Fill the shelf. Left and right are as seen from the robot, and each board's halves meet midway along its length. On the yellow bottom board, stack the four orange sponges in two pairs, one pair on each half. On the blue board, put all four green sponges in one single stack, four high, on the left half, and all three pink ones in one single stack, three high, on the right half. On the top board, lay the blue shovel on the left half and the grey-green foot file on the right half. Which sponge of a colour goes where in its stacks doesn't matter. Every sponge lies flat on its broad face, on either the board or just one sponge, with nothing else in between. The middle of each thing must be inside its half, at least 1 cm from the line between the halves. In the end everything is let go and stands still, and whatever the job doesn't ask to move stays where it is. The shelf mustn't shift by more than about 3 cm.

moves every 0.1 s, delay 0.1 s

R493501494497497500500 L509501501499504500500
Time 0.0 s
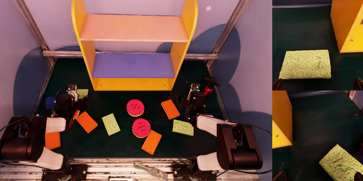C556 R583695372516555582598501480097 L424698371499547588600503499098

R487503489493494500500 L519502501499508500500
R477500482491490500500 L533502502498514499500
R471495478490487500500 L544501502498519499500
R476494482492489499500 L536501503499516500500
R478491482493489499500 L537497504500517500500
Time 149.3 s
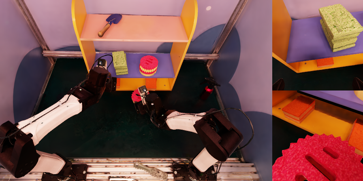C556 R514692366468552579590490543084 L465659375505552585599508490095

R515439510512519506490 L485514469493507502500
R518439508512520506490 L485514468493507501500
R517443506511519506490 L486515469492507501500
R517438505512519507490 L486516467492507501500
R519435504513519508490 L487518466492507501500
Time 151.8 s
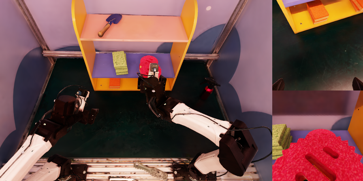C556 R523650374500525597600500500084 L449674340525566571594500466095

L498511492
L499508493
R500503500 L499505496
R499503500 L500502498
R499503500 L500502499
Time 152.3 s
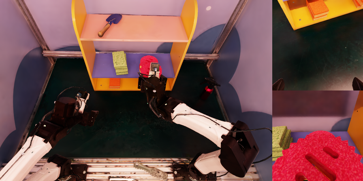C556 R523649374500524597600501500084 L448676338525567569594500465095

R499503500
R500503500
R499503500
R499503500
R497502508500499500490 L509500501501506500479
R495502515 L518500502502511499479
R493502527501498501490 L530501501503518499488
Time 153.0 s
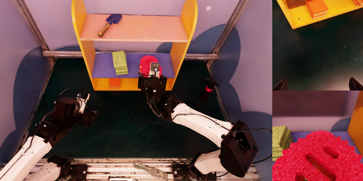C556 R523649374500525597600501500084 L449677338527568568593500464081

R491502536502497501490 L538501502504522498500
R492503539502497501490 L544503500504526498500
R493503539502497500490 L545504499504527498500
R494503538502497499490 L545505495504527498500
R495504538502497499490 L545504493505527498500
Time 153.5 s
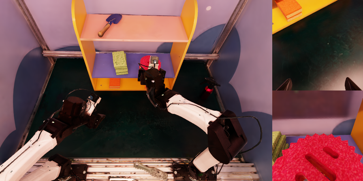C556 R523651388500525597600503499084 L461682337544569557580498441074

R497507538501497499490 L545504490505528497500
R498509538501498498490 L544506489505528497500
R498507534 L542506486505528496500
R497505530502499499490 L542505483505528495500
R496505523 L541504481505528495500
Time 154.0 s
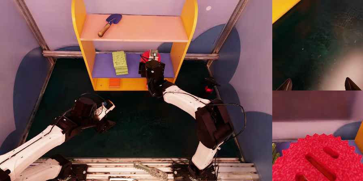C556 R525654402501525597600502499084 L476687331561569540557498418074

R496505518 L540504479505528494500
R496509512 L538505477504528494500
R497511509500499498490 L536506474504528493500
R497509507 L535506472504528492500
R497507505 L533505469504528492500
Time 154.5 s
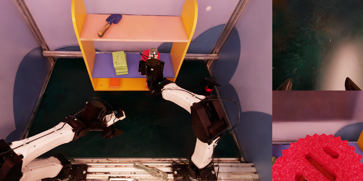C556 R525657406501525597600502498084 L489692323573566518527497404074

R497504505 L531505468504528491500
R497503505 L530504467504528490500
R497503505501499499514 L527505465503528490500
R497503505501499499514 L525504463503528489500
R497503504500499499511 L522503461503528488500
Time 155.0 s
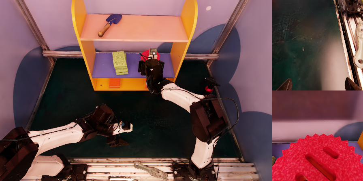C556 R525658407501525597600501499091 L498696311579561494495497400074

R498500503 L520503460502528488500
R500498494 L517503458502528487500
R501499486 L515503458501527487500
R503499475499502499500 L511505458500526488500
R505497466498503499500 L509505459499525489500
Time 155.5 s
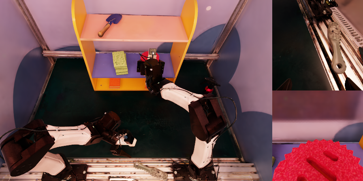C556 R524659407501525597600500499097 L504700296579553469464500407074

R505488456499503500500 L505507465498520492500
R504483450500504500500 L501509470497515496500
R504488447500504500500 L499506480497510498500
R505495450499504500500 L499502487497507498500
R507503460498504499500 L500500492498505498500
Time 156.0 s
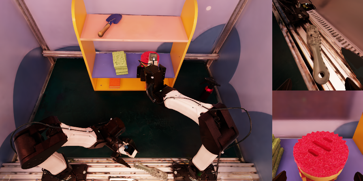C556 R524653393501523597600500499097 L506704286574549454447501415074

R508506466497504499500 L500500493498504498500
R508507469497503499500 L500500493498503499500
R507507470497503499500 L500500493497503499500
R507506473498502500500 L500500494498503499500
R507505478498502500500 L499500496
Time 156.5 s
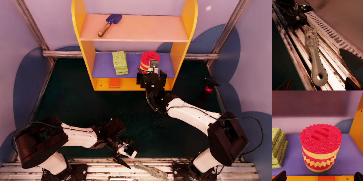C556 R523653383501523597600500499097 L506704285574547452445501416074

R507507480498502499500 L500500498
R505506481
R504506480498501499500
R504506480
R506506480498500500500
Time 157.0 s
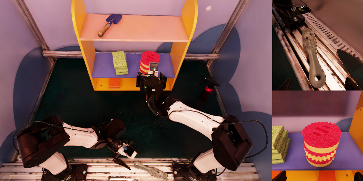C556 R523653379500523597600501500097 L506704284574546451444500417074

R506506484
R506507487
R505507489
R504507489
R504507489
R505507489
